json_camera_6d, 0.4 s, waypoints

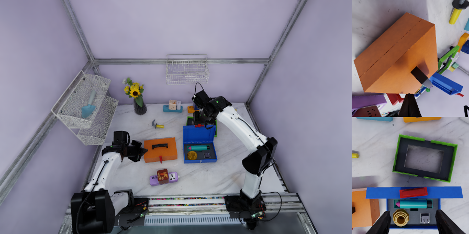R 143 23 811, -4 25 97, 100 -3 5, 60. L -175 192 827, 52 15 84, 26 -97 1, 0. Camera 874, 0 -64 -77
{"right": {"position": [0.143, 0.023, 0.811], "rotation": [-0.036, -0.967, 0.252, 0.999, -0.026, 0.046], "gripper": 0.060}, "left": {"position": [-0.175, 0.192, 0.827], "rotation": [-0.813, -0.210, 0.543, 0.259, -0.966, 0.014], "gripper": 0.000}}

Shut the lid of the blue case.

{"right": {"position": [0.145, 0.024, 0.816], "rotation": [-0.037, -0.966, 0.257, 0.999, -0.032, 0.024], "gripper": 0.061}, "left": {"position": [-0.174, 0.188, 0.849], "rotation": [-0.723, -0.191, 0.664, 0.220, -0.975, -0.040], "gripper": 0.000}}
